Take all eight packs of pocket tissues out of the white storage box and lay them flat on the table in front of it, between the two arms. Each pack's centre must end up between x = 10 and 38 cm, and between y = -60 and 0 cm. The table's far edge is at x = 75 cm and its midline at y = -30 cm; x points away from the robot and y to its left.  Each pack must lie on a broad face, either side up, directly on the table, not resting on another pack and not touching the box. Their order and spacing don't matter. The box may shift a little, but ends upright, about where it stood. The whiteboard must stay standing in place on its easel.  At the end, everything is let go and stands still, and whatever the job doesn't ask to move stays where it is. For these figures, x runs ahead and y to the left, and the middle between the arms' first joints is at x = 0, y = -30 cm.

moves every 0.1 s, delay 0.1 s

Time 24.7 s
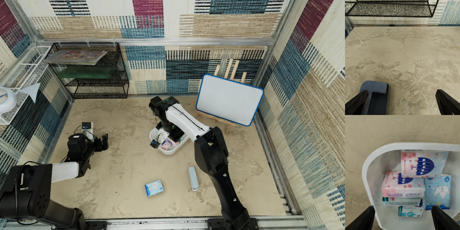C552 R499700372509599511425499566080 L405700375499544590600501501093

R498499504502498497500
R498500504502498497500
R499502502501498498500
R500503500
hold
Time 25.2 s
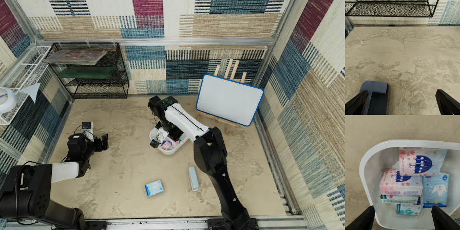C552 R498700373510599513423500564080 L405700375499544590600501501093

hold
hold
R498511502501497501500
R496521504502494501500
R497529504502495501500
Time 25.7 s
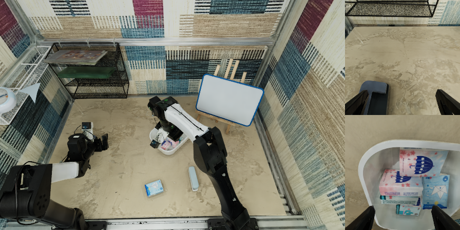C552 R499703373511599512422501562080 L405700375499544590600501501093

R497528506502497502500
R495520508503499502500
R495516508
R497511506
R499508503
